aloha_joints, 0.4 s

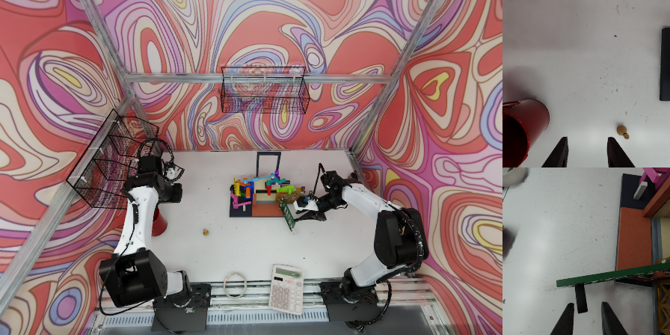R joints 8 93 60 -55 -44 -90, 262 -150 114, -7 70 -71, 99 13 3, 23. L joints 12 79 74 -62 7 11, 309 347 200, 40 -5 -91, -1 -100 5, 33. Camera -123 65 890, 64 -2 -77, -2 -100 1
[0.217, 1.377, 1.291, -1.075, 0.122, 0.193, 0.36, 0.137, 1.627, 1.056, -0.952, -0.774, -1.570, 0.25]

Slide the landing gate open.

[0.217, 1.377, 1.291, -1.075, 0.122, 0.193, 0.36, 0.129, 1.633, 1.061, -0.989, -0.776, -1.615, 0.25]
